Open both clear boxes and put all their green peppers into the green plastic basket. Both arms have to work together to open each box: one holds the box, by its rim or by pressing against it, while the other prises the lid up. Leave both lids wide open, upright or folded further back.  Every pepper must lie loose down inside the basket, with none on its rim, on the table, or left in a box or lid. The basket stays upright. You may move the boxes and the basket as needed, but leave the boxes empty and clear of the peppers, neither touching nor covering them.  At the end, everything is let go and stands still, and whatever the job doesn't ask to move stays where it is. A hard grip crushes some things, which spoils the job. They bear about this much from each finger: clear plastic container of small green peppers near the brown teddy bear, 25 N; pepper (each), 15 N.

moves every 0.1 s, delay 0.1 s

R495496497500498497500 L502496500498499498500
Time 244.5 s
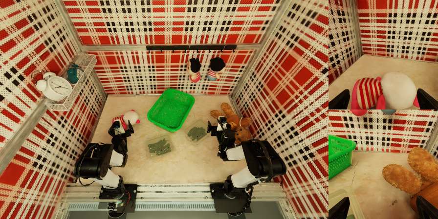C551 R587690376501518598600495500096 L429681371479501598598498521095

R491491493499496494500 L503493500495497496500
R480487485498493488500 L508487500491494491485
R470484478498490484500 L512486501486492488485
R474492480497492485500 L509498500484492490492
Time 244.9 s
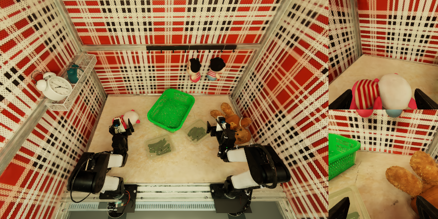C551 R581684373495517598599487507096 L433673371478503598597492522081

R476503478495493483500 L508515497479490490488
R476511476493494481500 L510527495475488489488
R478510477494494483500 L510522494478489490494
R477506477496494482500 L511511493482488489487
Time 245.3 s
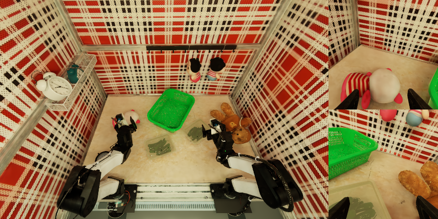C551 R570683366487521597594472519096 L440674372475523594595486528069

R477506476496494481500 L510509492482487489487
R479508478495495482500 L508508492484488490493
R480507477496495481500 L511510492483488490486
R480508476495495480500 L511516490481487490487
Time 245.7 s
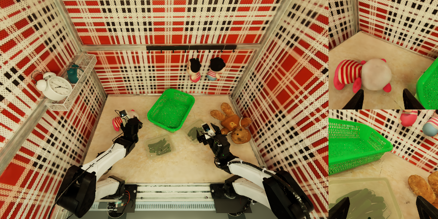C551 R561683359481525595586459528096 L446673371472538588590479538050

R482506479496496482500 L509515490483488492494
R481504479497496482500 L510514490483488491486
R479501479498496481500 L510514488483487490486
R480496483499496484500 L509512490485489492492
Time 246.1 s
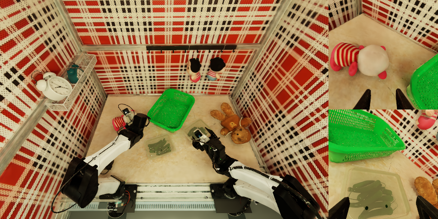C551 R552687350476534591573445540096 L452676371471555578584476548030

R479493483500496483500 L512513489484489491486
R478493482500496482500 L513516488482489490487
R480494484500496484500 L513515490484491490494
R479498484500496483500 L514516489483491490491
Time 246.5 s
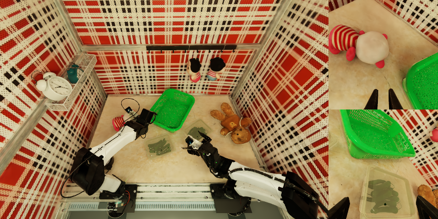C551 R541686343471538588559435548096 L458679371471567568577474559017

R478502484499496482500 L515518487482490489491
R479501485499496484500 L515515489484492490500
R477499485500495484500 L516516488483492490494
R476499484500495483500 L516517486482491489494
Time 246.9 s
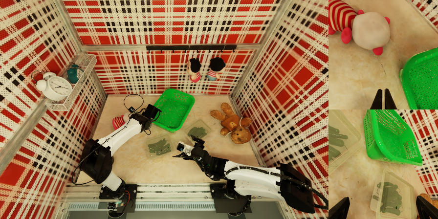C551 R533688338471545584543428554096 L464683370475579556569474567000

R477500486500495485500 L515514489484492491500
R476501485500495484500 L516516488483492490500
R475501484500495482500 L517517486481491489500
R477500485501495484500 L515514488483492491500
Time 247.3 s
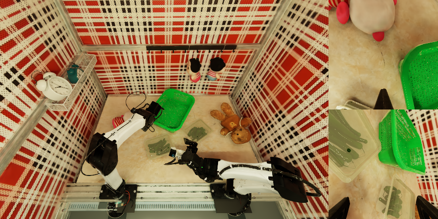C551 R523690331471552581525423559096 L470686370481588543561476575000

R475501484500494484500 L516515487482492490500
R476503484500494483500 L516516486481491490500
R477502486500495484500 L514514487483492491500
R477503486500494484500 L513516487483492491500
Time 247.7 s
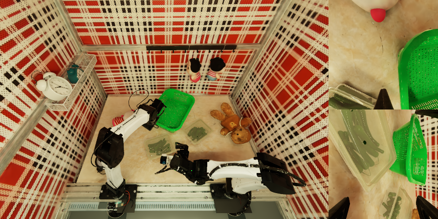C551 R513691326472558577508422562096 L478690369490595531554479582000

R480503488501494484500 L510516486483492492500
R480504489501494485500 L509515488484493492500
R486503492501496487500 L505512489486494494500
R490503495501497489500 L503512489486494495500
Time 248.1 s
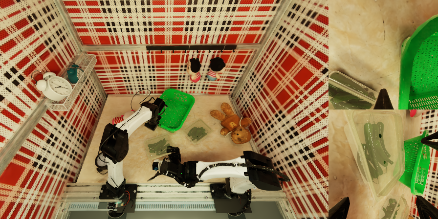C551 R505693322474562574493423563096 L482694368498598519548484586000

R491502498501497490500 L502511490487494495500
R491502499501497491500 L501511491488494496500
R491502499501497492500 L500511490488495496500
R492502498501497492500 L500509491489496497500
